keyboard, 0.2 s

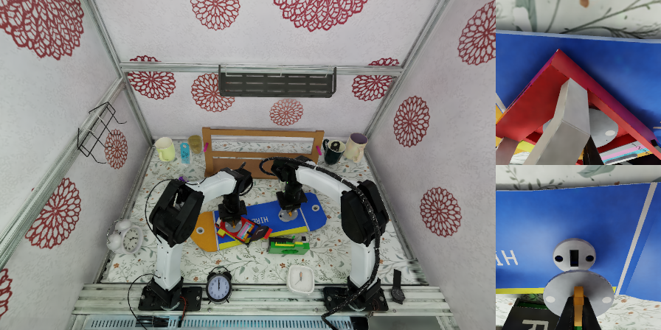R 172 798 439, 5 100 -8, 98 -3 21, 7. L -48 837 399, 2 98 -19, 98 2 20, 8. Camera 876, 1 77 64, 100 -1 0

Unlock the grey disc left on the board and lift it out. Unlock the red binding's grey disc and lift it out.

R> f1 x7 L> r8 s1 e1 x8
